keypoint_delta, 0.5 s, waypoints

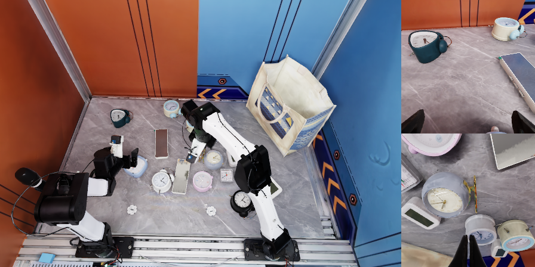R 40 834 519, 9 99 14, -88 1 48, 3. L -302 888 526, 15 41 90, 99 -1 -16, 94. Camera 964, 2 82 57, 100 -3 0

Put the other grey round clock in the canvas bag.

R491556511507500499485499509 L500500500
